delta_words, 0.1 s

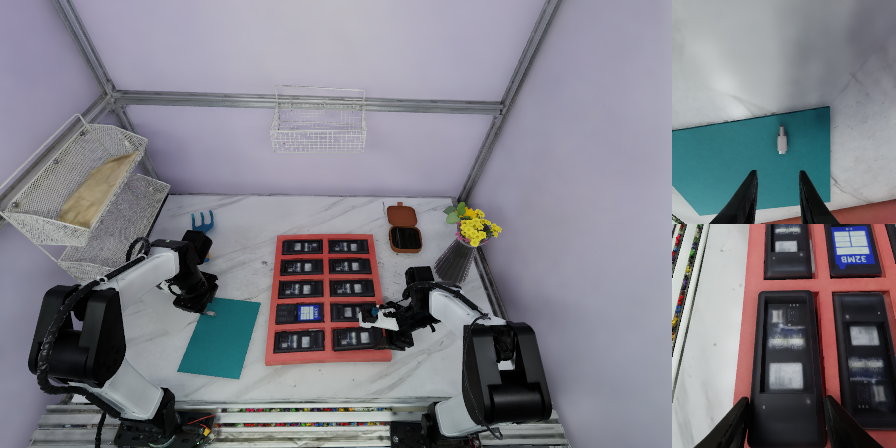R 130 804 312, -62 78 -5, -5 2 100, 55. L -327 802 386, 0 100 -1, 26 1 96, 31. Camera 862, 3 76 65, 100 -3 0

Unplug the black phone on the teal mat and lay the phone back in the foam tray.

R down 3 away 4 tipaway 1 close 15 L right 0 open 1
